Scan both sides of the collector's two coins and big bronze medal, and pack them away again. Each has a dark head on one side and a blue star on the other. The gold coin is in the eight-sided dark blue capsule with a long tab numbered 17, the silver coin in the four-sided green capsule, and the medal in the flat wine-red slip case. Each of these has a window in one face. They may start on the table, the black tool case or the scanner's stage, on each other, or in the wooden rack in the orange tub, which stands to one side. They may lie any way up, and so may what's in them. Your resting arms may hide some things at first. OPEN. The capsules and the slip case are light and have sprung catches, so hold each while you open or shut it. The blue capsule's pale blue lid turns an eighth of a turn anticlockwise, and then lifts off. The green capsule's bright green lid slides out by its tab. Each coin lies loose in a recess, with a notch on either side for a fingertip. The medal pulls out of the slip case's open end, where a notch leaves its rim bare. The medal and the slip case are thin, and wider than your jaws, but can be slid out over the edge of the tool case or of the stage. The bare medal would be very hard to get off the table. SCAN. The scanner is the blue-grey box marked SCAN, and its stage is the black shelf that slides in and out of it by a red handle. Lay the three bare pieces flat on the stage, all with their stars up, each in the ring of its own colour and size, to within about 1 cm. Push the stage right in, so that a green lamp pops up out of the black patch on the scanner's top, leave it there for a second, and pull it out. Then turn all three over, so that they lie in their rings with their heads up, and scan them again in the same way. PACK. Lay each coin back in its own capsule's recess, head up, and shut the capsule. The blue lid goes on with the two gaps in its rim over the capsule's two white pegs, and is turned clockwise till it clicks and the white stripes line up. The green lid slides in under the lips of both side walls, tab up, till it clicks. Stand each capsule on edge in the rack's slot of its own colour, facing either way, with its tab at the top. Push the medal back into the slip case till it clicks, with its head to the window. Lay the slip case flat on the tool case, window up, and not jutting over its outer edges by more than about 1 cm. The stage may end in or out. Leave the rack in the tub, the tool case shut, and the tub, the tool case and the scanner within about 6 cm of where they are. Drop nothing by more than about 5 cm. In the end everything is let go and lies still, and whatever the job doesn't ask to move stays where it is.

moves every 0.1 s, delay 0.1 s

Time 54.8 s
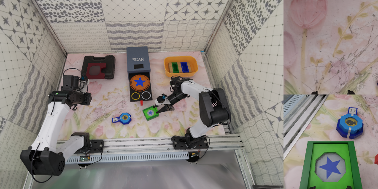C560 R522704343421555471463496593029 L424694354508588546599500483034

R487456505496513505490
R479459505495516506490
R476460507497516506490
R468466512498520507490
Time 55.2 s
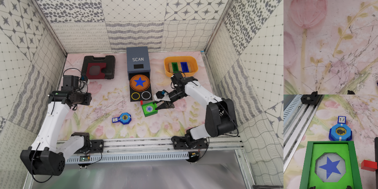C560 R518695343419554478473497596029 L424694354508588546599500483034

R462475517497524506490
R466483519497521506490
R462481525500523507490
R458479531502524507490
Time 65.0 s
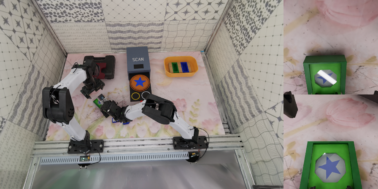C560 R438729360437551559569500573029 L427716373500600504570497572089

L498504494497499500500
L499502496
L500501496
L500500497
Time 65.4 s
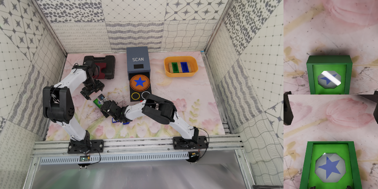C560 R438729360437551559569500573029 L427717372500600501569499572089

hold
hold
hold
hold
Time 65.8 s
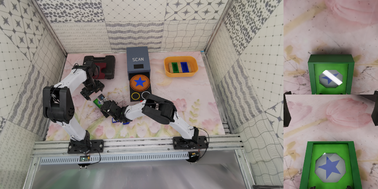C560 R438729360437551559569500573029 L426717372500600501569499572089

hold
L504513499
L508524497500502500500
L509524499
L508523505
L506521509504501499500
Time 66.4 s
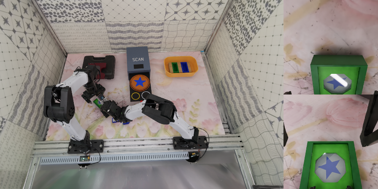C560 R438729360437551559569500573029 L427724369500600498570502572089

L505522508504501499500
L504516508503501500500
L504513509503501500500
L504511509503501500500
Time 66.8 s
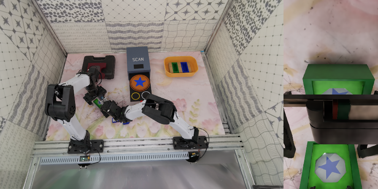C560 R438729360437551559569500573029 L428729369500600498570501572089

L503512507
L503512506
L503512506
L503509506
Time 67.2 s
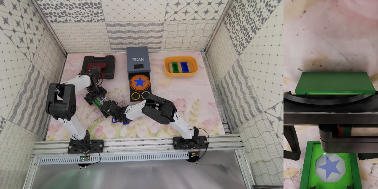C560 R438729360437551559569500573029 L428732369500600499570501572089

L503506505
L503504505
L500503505502500500500
L498503504501499500500
